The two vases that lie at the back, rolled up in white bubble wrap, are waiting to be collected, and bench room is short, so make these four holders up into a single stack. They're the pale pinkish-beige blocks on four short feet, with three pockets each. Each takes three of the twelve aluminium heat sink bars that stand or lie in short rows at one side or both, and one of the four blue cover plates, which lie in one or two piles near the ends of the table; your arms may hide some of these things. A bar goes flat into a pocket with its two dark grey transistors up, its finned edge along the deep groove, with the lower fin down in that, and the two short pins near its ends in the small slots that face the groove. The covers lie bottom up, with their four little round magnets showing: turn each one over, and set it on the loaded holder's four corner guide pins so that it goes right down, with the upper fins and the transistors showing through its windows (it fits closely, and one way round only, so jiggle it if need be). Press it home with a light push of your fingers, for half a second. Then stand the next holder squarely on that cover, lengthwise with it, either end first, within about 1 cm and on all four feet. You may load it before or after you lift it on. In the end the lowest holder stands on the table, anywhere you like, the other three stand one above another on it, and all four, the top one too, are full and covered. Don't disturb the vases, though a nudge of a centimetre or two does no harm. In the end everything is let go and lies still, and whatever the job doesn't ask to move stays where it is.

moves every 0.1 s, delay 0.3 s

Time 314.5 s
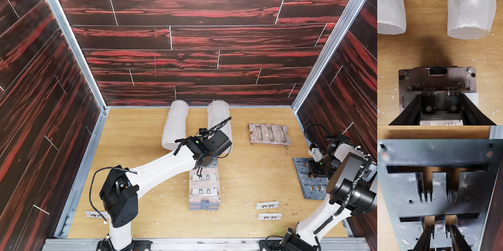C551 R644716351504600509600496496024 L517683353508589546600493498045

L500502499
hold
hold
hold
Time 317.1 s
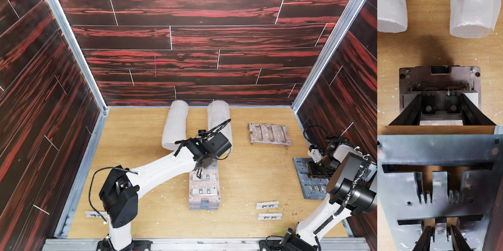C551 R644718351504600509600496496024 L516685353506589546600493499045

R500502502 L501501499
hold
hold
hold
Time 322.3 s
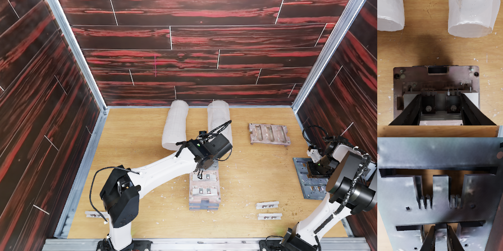C551 R644719352504600509600496496012 L517686353507589546600492499045

L496499500
L496499500
L496499500
L496499500
L496499500
L496499500
L497496501
L497494501
L497494501
L497494501
L498494502
L498493502
L498494502
L498494502
L498494502
L498494502
L498494503
L498494503
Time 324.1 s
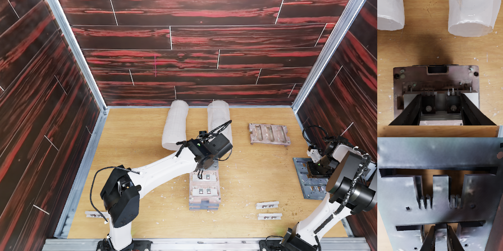C551 R644719352504600509600496496012 L517686352507589545600493499044

L498495504
L498495504
L498495504
L496496503
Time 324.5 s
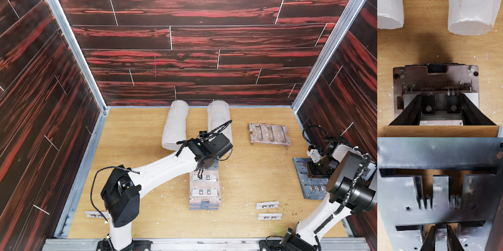C551 R644719352504600509600496496012 L517686352507590544600493499044

L495497503
L495498502
L495498502
L496498502
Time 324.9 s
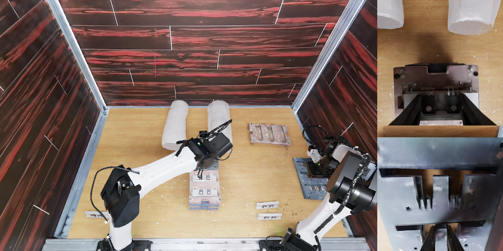C551 R644719352504600509600496496012 L517685352507590544600493499044

L495498502
L496498502
L496498501
L497498500
L497498500
L497498500
L498499501
hold
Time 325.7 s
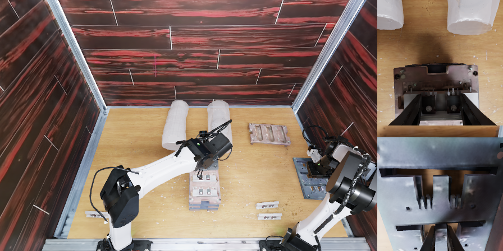C551 R644719352504600509600496496012 L517685352508589544600493498044

hold
hold
hold
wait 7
L501504501
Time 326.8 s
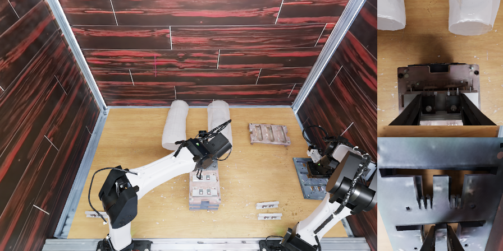C551 R644719352504600509600496496012 L516685352507589545600493498044

L501507501
L501510501501499499490
L501512500
L501512500
L501508500
L500506500
L500506500
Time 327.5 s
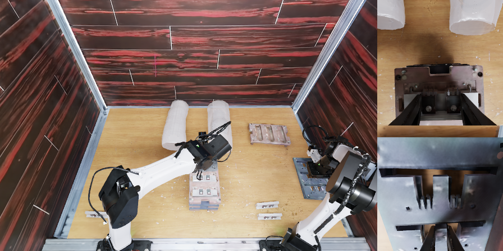C551 R644719352504600509600496496012 L516687352507589545600493498045

L501506500
L501506500
L500506500
L501506500
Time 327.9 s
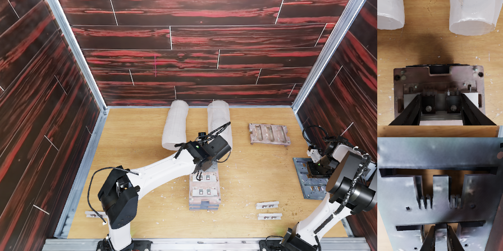C551 R644719352504600509600496496012 L516687352507589546600493498045

L501506500
L501506500
L501506500
R493489496498501501490 L501504500499500500518
R485479492496501503490 L500502500499500500518
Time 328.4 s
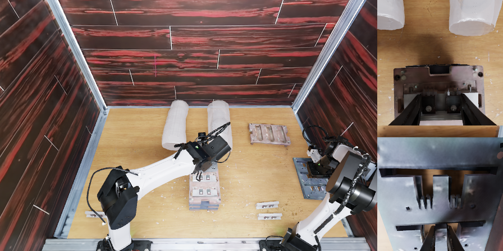C551 R644719352504600508600496496012 L516687352508588546600492498045

R480464499500498502490 L500501500499500500517
R477451507505493501490 L500498500
R466439509518482499490 L500490500
R455433509528474499490 L500482500
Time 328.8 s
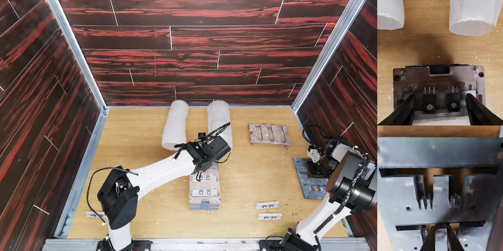C551 R642718351503600507600497494012 L516688352508588546600492498061

R441436500535466500490 L500480500
R433443496537460500490 L502482500
R431449496539458499490 L507477496495499493500
R431449499541457499490 L513468492491499486500
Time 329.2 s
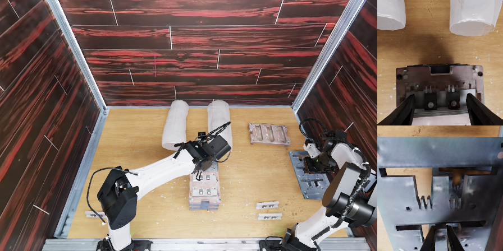C551 R632704351502598521600497505012 L516685352508588546600492498061

R432446501543457498490 L519457494487497469461
R432443502545457497490 L521454495484495455461
R432441501546458496490 L515453494482495447478
R431439500547458496490 L516450492483497442500
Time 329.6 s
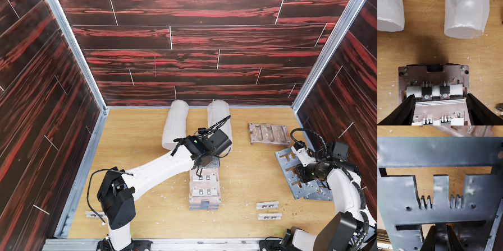C551 R611691346489586550593492535012 L518679352514589544599485500053

R432438499549459495490 L519447490484503440500
R432437497550459495490 L522444490485507439500
R432437494551459494490 L520440489487514439500
R432434492553460494490 L516435486490519439500
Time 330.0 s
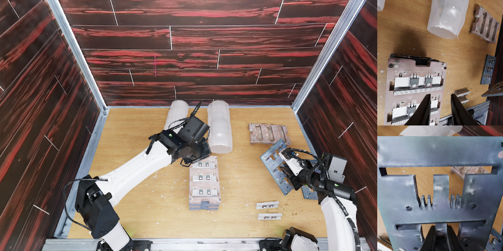C551 R592679344467562571577473558012 L517669352548581534582445517023

R432433488556460494490 L510434485494525443500
R432434485557461494490 L505433484498530446500
R433434481557462496490 L509442487501529456500
R434433478559462497490 L512455488503527466500
